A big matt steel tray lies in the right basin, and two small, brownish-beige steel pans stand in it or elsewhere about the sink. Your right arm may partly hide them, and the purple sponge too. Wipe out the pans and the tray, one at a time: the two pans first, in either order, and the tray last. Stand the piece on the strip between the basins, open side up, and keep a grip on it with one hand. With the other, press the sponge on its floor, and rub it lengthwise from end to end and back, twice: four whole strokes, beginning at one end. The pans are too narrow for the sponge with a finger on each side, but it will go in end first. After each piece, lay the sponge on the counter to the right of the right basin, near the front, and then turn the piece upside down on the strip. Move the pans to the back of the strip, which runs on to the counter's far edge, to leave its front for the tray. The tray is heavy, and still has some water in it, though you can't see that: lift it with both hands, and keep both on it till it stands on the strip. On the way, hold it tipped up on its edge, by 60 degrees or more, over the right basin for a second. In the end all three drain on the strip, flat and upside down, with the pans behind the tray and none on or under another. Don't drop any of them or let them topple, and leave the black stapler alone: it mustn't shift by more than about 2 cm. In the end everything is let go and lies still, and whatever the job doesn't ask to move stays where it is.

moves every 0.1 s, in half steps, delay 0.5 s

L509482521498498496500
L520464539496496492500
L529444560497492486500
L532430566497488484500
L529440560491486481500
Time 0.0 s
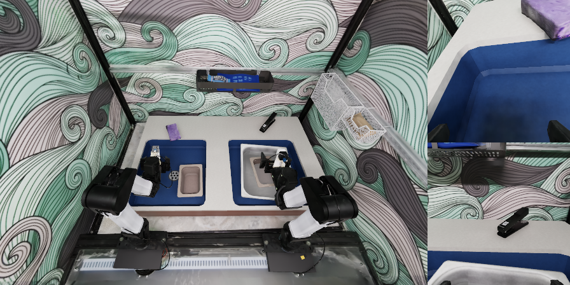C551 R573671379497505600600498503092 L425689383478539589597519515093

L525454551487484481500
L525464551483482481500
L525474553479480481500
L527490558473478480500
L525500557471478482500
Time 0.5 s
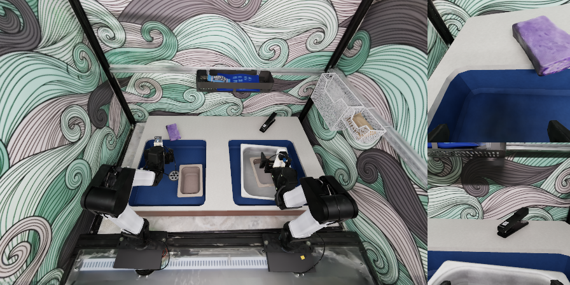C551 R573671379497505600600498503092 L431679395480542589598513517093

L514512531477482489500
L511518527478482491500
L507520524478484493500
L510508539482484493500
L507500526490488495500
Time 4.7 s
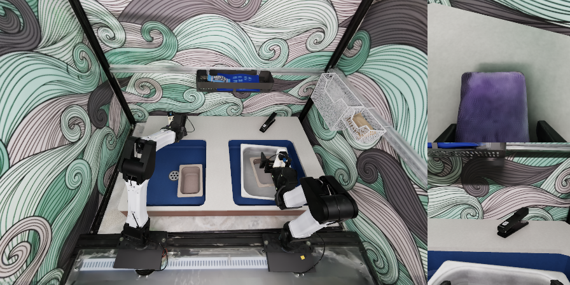C551 R573671379497505600600498503092 L443683427471564571593499538072

L500500498500500500460
L500500498500500500460
L502474498
L502448496
L522440499498504500490
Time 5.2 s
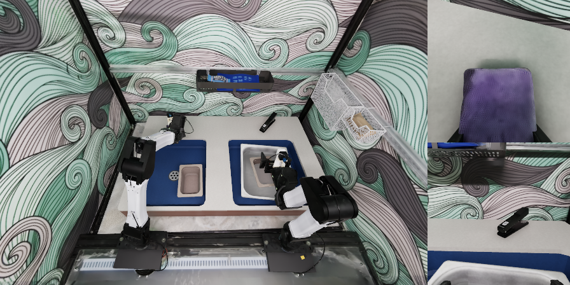C551 R573671379497505600600498503092 L442685426472565571593499537053

L542434502500506500490
L568438506504510498490
L586448507506514498490
L598462505504514498490
L596472509504514498490
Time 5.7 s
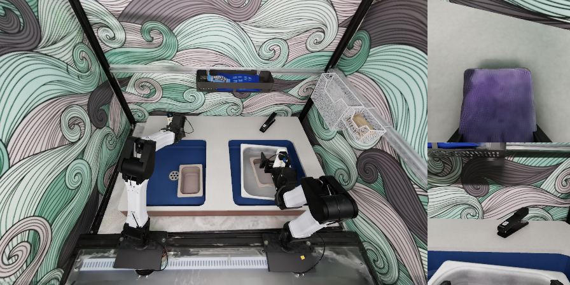C551 R573671379497505600600498503092 L442684426472566570593501537053

L592482511504512498490
L590492509502510500490
L590494509500510500490
L592488511502510500490
L590484509502510500490
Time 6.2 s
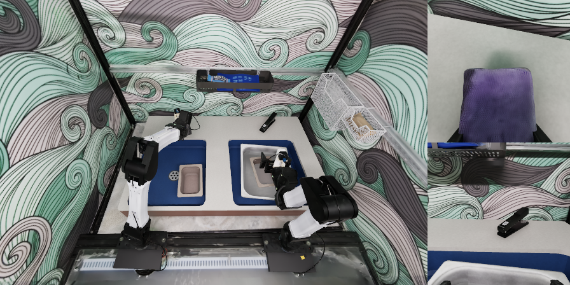C551 R573671379497505600600498503092 L457677427479565573596500528053

L586484509502510500490
L586488507502510500490
L588490507502510500490
L590492505502510500490
L590492505502510500490
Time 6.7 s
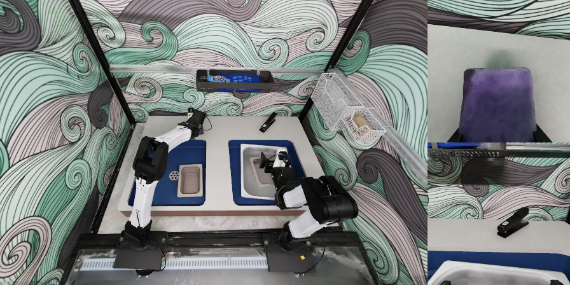C551 R573671379497505600600498503092 L474678429487566574598500518053

L588490503500512500490
L580490500500510500490
L560492499500508502490
L550500497500506502490
L544508496498506502490
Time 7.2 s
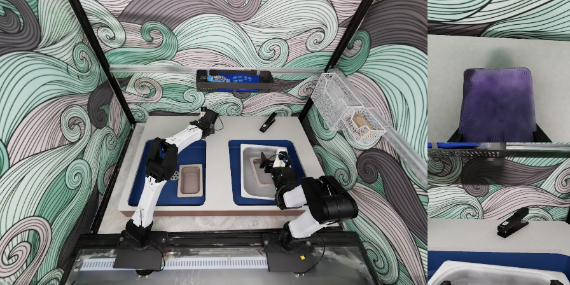C551 R573671379497505600600498503092 L492678431494565576600499509053

L540508498
L530512496
L520512493
L514510495
L512514497
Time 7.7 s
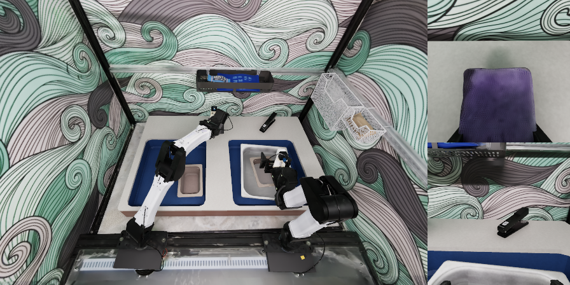C551 R573671379497505600600498503092 L503678432498565576600499503053

L514514497
L514516497
L514516497
L514516497
L514508499
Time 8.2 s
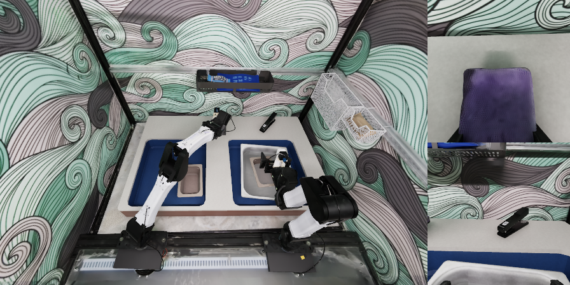C551 R573671379497505600600498503092 L505681432499566575600500502053

L516500501
L516498499504500498540
L514500499504500498540
L514500499504500498533
L514502497
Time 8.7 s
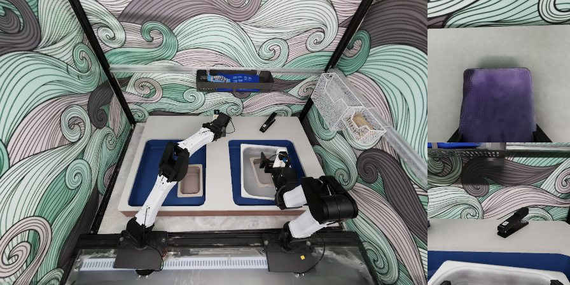C551 R573671379497505600600498503092 L505684432498566575600500502053

L512500497
L506502496
hold
L494502502
L494504502
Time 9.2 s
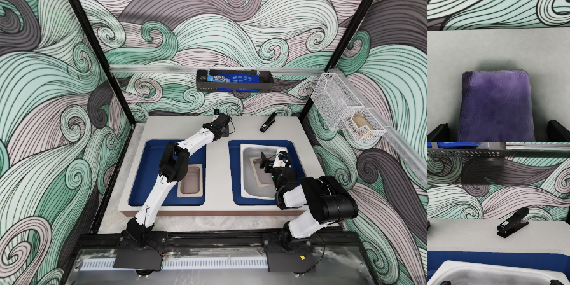C551 R573671379497505600600498503092 L506684432500565576600499501092

L494504502
L496504502
L498504500
hold
hold
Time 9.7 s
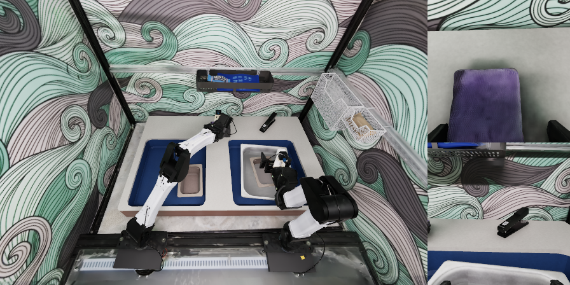C551 R573671379497505600600498503092 L508683431500565576600499501092

hold
hold
L498472494
L499444488
L493428476496502498500
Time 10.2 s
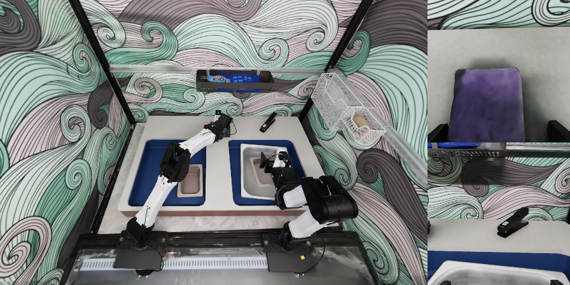C551 R573671379497505600600498503092 L508684431499565576600499501092

L490410467494502494500
L481416447489502485500
L474416430485504477500
L466428420479504473500
L467442418478506469500
L462456424478504469460
L456470421476504469460
L460468426480504469463
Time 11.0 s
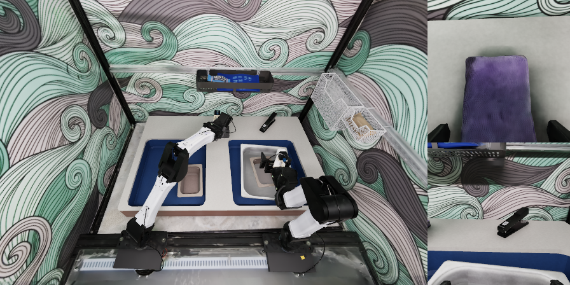C551 R573671379497505600600498503092 L504682424499571570600500502092

L466464424482504469483
L470460428486504469491
L470460430490506471500
L468462430492506471500
L466466430491506473500
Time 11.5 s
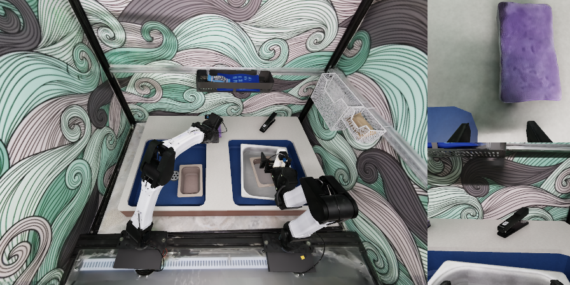C551 R573671379497505600600498503092 L495682408509583556599488503045

L466466432493504476500
L468468432495504478500
L468470432495504480500
L466472430497506480500
L464472432497506482500
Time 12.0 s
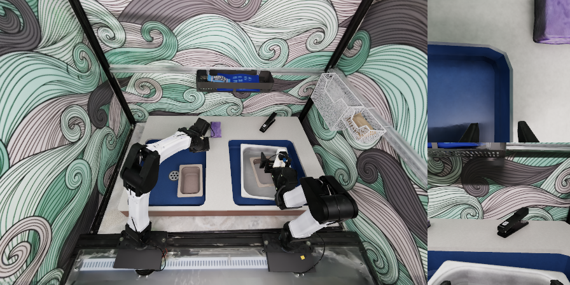C551 R573671379497505600600498503092 L485683393518588544597478505037

L462474430499506482500
L464474432499506484500
L466478428499508486500
L466480428501508486500
L464484424499508488500
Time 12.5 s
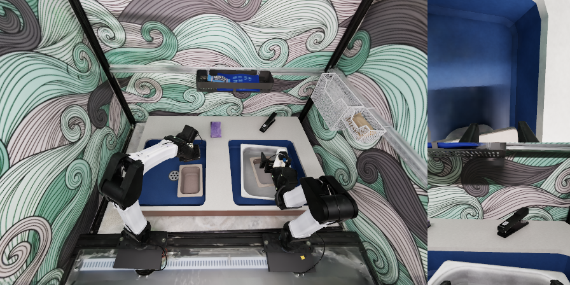C551 R573671379497505600600498503092 L475685378524589538595471507037

L464484428499508488500
L470484436499508490500
L477486445498508492500
L488486459498510494500
L490488463500508494500
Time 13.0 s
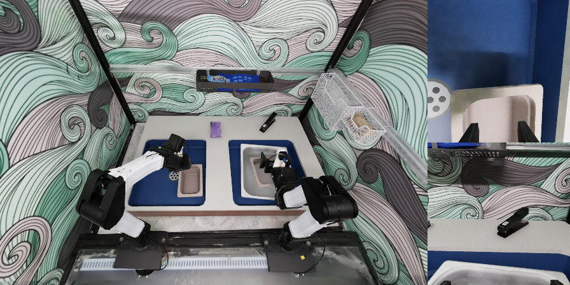C551 R573671379497505600600498503092 L466685364529589535594466509037

L490488467500508494500
L490488465500506494500
L492486469500506494500
L494486472500506494500
L494488472498506494500
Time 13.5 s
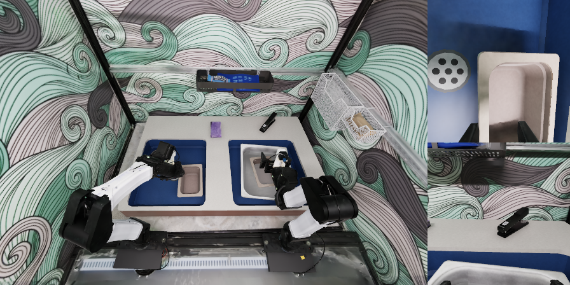C551 R573671379497505600600498503092 L461685356531589534593464508037

L494488472500506494500
L495488474500506494500
L497488478500506494500
L501488484500506494500
L503488486500506494500
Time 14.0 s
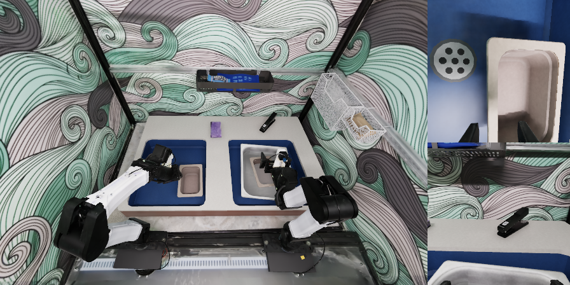C551 R573671379497505600600498503092 L458685352532589533593463509037

L505488486500506494500
L503488488500506494500
L503488488502506496500
L503490490502506496500
L504494492
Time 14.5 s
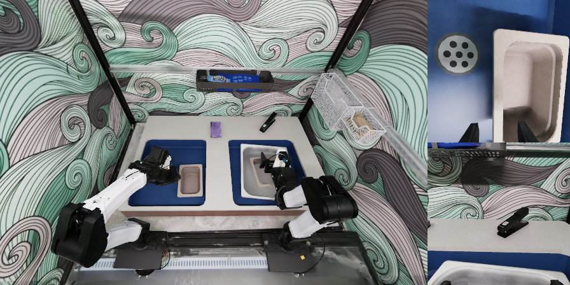C551 R573671379497505600600498503092 L457685350533589533592463509037

L502498496
hold
hold
hold
hold
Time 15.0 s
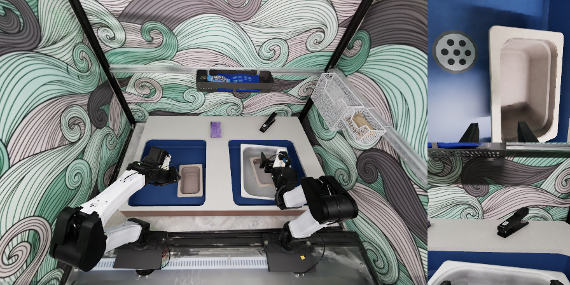C551 R573671379497505600600498503092 L457684349535588533592461506037

L507522510
L517542519
L523556525
L524554531
L526542536508498498500
L526536538510496499500
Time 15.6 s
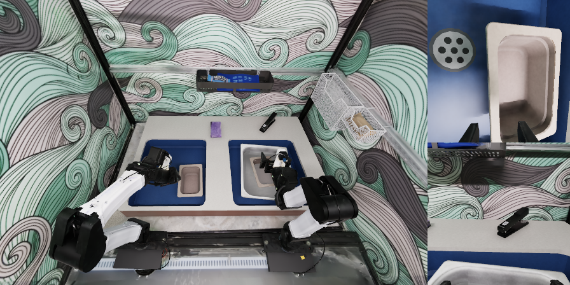C551 R573671379497505600600498503092 L457684348536588532592460505037

L526536538508496498500
L524538535508496498500
L520530531508496498500
L517524527506496498500
L513510523506496500489
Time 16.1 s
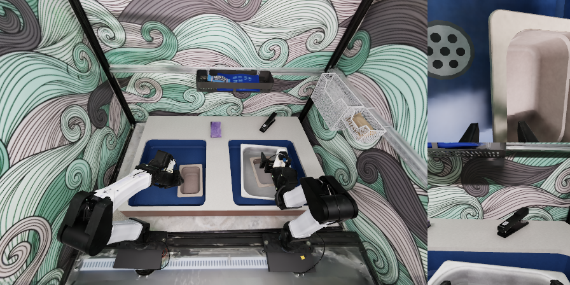C551 R573671379497505600600498503092 L461695351536589529592461505037

L509504519506496500489
L507500512506498500494
L505500510
L506502508
L504502506
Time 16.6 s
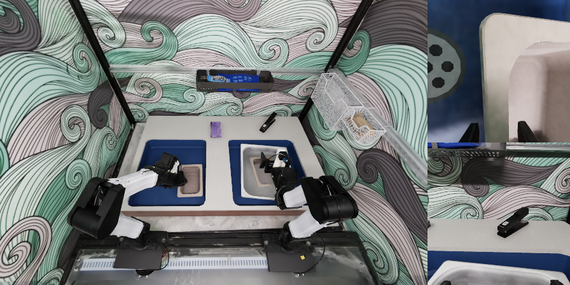C551 R573671379497505600600498503092 L463702354537588530592460505032

L504504504500498502475
L500504502500498502475
L500502502500498500485
L502502500500498500485
L502502500500498500485
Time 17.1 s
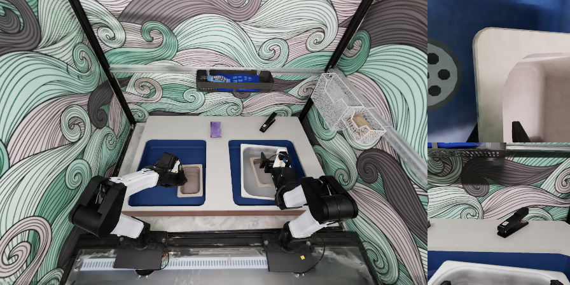C551 R573671379497505600600498503092 L464701355537587532591460504026

L500458500498498494490
L500414500499500490490
L500372498497500484490
L506336504501502476490
L517350521512502473490
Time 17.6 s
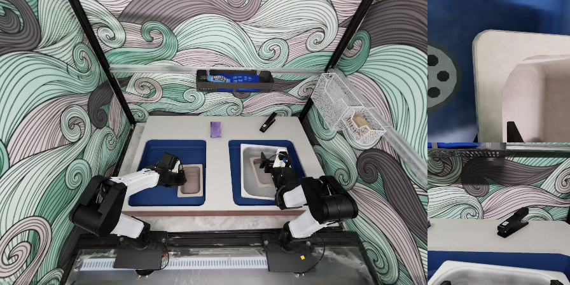C551 R573671379497505600600498503092 L464701355536587533591460505017

L533348524516510469490
L539354514512516469490
L549352513508524468490
L561346521512530467490
L579362526512542469490
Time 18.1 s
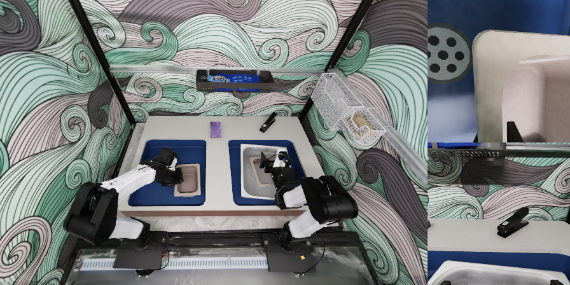C551 R573671379497505600600498503092 L461690354534590527592461512017

L589384523510550472490
L595408521507558474490
L601418520507564474490
L601422522507566474490
L601422524508566472490
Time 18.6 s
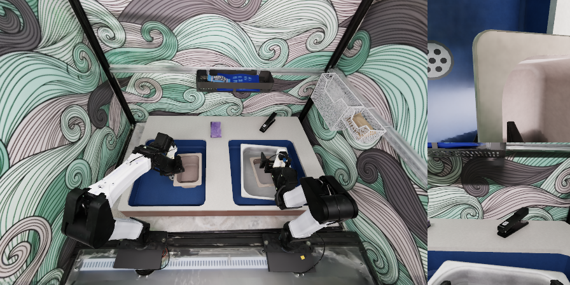C551 R573671379497505600600498503092 L466672357542588523589455505017

L601426522508566470490
L597430517506566470490
L594436511504566470490
L590442505502564470490
L582448495502564472490
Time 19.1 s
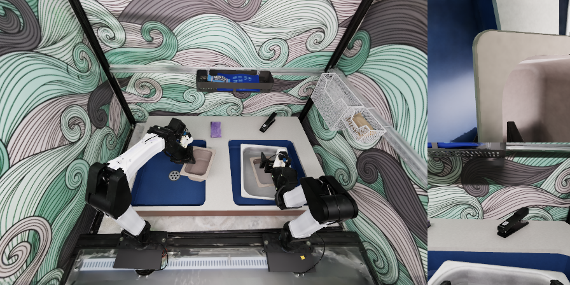C551 R573671379497505600600498503092 L481669364547588504587455478017

L575450484500564472490
L563458476499558474490
L552466469499552476490
L538478464501540478490
L528484466503530480490
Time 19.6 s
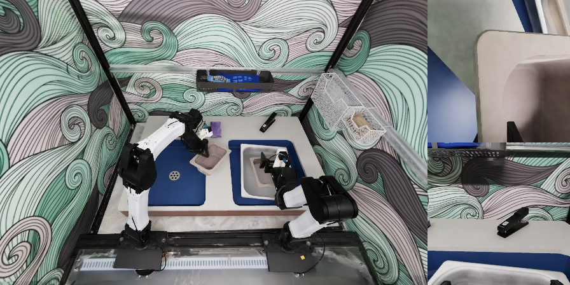C551 R573671379497505600600498503092 L497670372547588488572454448017

L522474471503520480490
L517478479507512482490
L515472485509508482490
L513474485509504482490
L513480487509504486490
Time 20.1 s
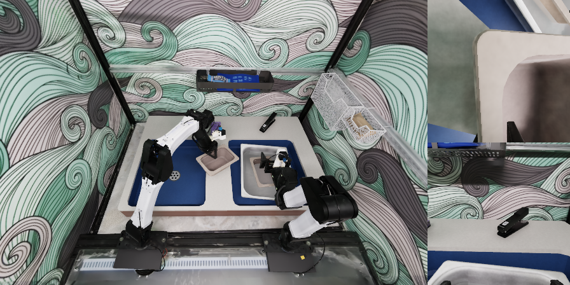C551 R573671379497505600600498503092 L505676372542588478554456429017

L513482487505504488490
L513486487503504490490
L513492487502504492490
L511496487500502492490
L509500486500502494490
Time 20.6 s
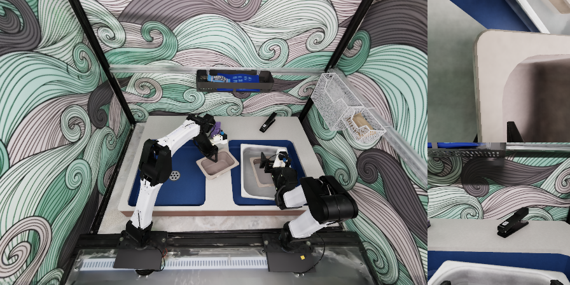C551 R573671379497505600600498503092 L506680371543588481551458424017

L509502486
L509500486
L509500486
L509500486496502498523
L509500486496502498523
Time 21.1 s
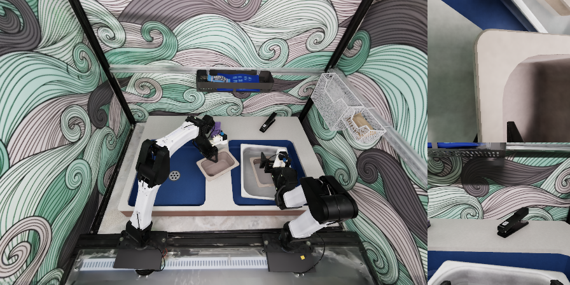C551 R573671379497505600600498503092 L506680371545588483549460423017

L507500486496504496519
L501496490
L496494496
L496492496
L496492498
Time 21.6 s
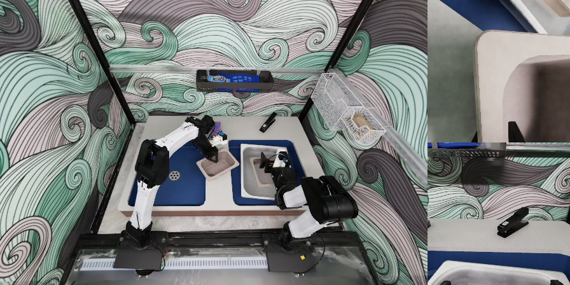C551 R573671379497505600600498503092 L507681370546587484549460422037

L494492498
L494494500
L496494502
L498494502
L500494502
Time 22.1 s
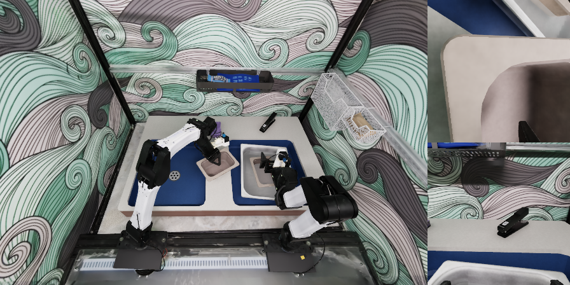C551 R573671379497505600600498503092 L508681369546587482547458422038

L502496502
L502494504
L502494504
L502496502
L502496502
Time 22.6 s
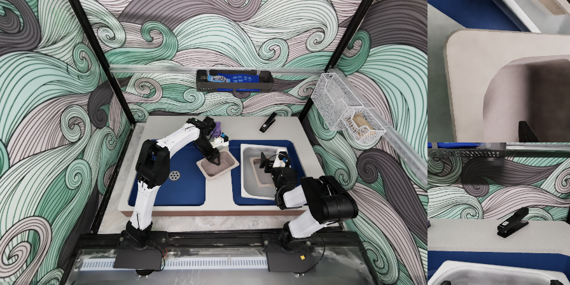C551 R573671379497505600600498503092 L508681368547586481547457423038

L502496502
L500496502
L500496502
R479502519492500502500 L494480504
R458502538486498503500 L486466507
R441500555480498505500 L477444509
R439502559476500507500 L470432506502500500500
R447510557474504507500 L468424502502500500500
R449516555470506504500 L466422496500500500500
R449522555470506502500 L470430494500494496500
R449532555468506502500 L474440495500490492500
R449534553468506500500 L484462493503480486500
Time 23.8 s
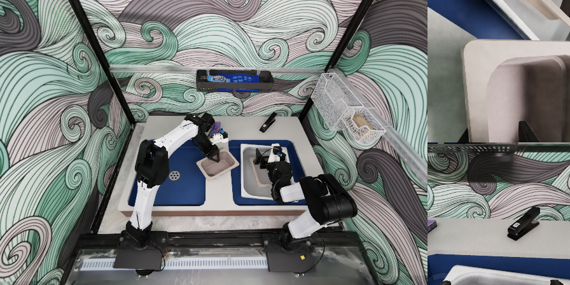C551 R564670387493511599600500507092 L506673371548586484547459422038

R447532551470506500500 L492476498505470480500
R443526549474506501500 L500490502508464472500
R441524549476506501500 L507490518512458465500
R439524547478506499500 L508490531516458459500
R439522545480506499500 L508486537516456457500
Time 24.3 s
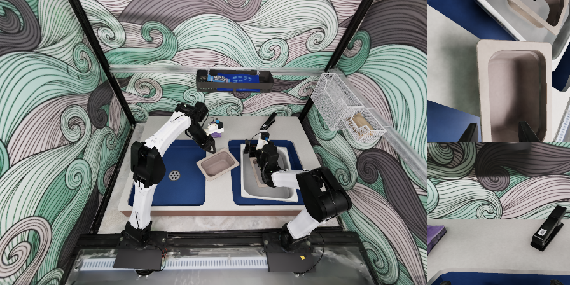C551 R552669399493523597600503507092 L501660373552585489549460422038

R438522541482506497500 L504480538517458453485
R436522538482506497500 L502476538517460451485
R432522536484506495500 L496474536517464447492
R432522534484508495500 L490472533515466447500
R430522532484508495500 L484470527511470445500
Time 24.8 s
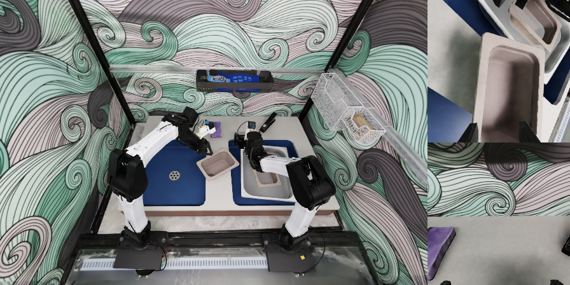C551 R539670411493533594600505506092 L497660370565576504559453434038

R430524528486508495500 L481468523509472442500
R431524524486508495500 L475468517505476440500
R431528520486510493500 L471468510501480440500
R429528518486510493500 L470468502497486442500
R429528516486510493500 L468470496493490442500
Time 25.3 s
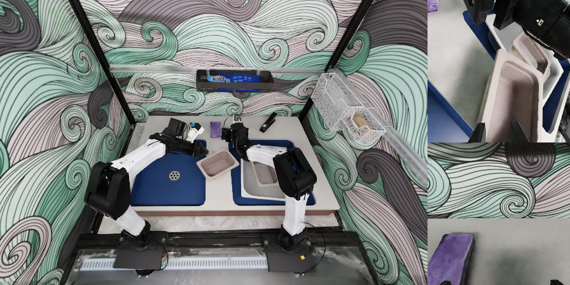C551 R523671420493539592600504506092 L492661372579556524559439447024

R458528506488508493500 L467474486489494443500
R484526497490508493500 L465480478485498445500
R506524492492508494500 L468488470481502449500
R508518498496508496500 L472498466475504453500
R506512500498506498500 L476514461470506460500
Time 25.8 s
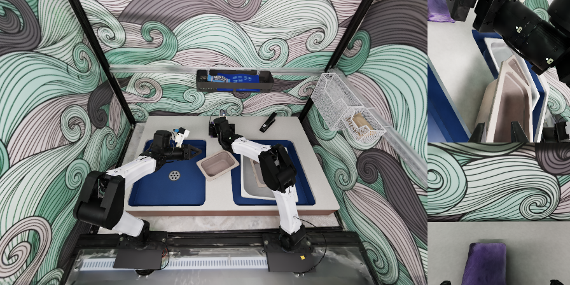C551 R507672426495544590600503504092 L483661373588531535544419461024

R506512502 L482518459470508466500
R504510502 L486514465477508473500
R502506502 L492512469483506479500
L495512474487504483500
L497512476489504487500
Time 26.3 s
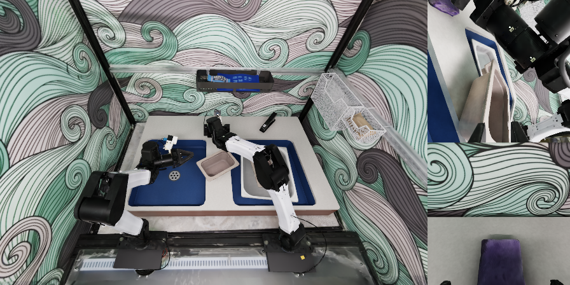C551 R504674426497547588600501502092 L475664368593511535519404480024

R498496500 L497512480490502491500
L495514482490502493500
L495516482490502493500
L495520482490500493500
L495522484490500493500
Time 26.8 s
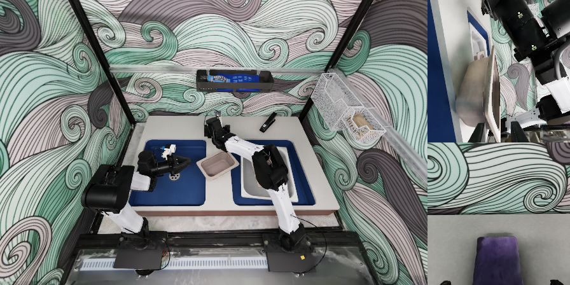C551 R505675426499547588600501500092 L473668363595504530506400494024

L497514486494500496500
L496506492
L498504492
L498506494
L498506494
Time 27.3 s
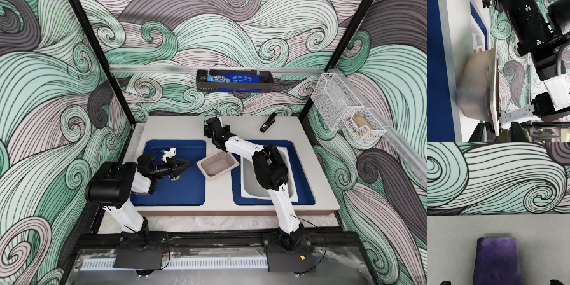C551 R505675426499547588600501500092 L473671361596502528502400501024

L498506494
L498508496
L498506500
L498504502
hold
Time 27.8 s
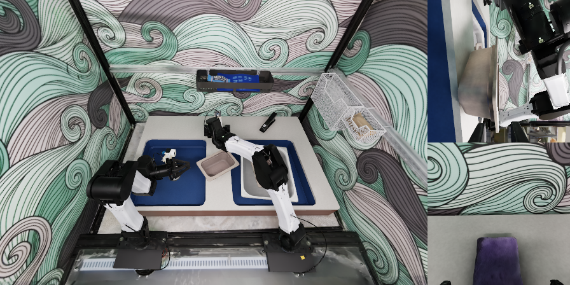C551 R505675426499547588600501500092 L472671360596501527501400501024

hold
hold
hold
R497520510 L524502509500506500500
R497542522 L547504517500514500500
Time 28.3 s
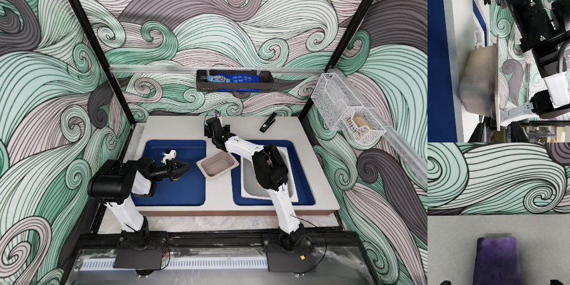C551 R505675426499547588600501500092 L472671359596501528501400501024

R497558522 L561500521500518500500
R499568516 L565492520504520500500
R501554510 L547492515502514500500
R504540506 L535498512500510500500
R506530504500498500479 L522500507498506500500
R506530502500498500479 L516498505
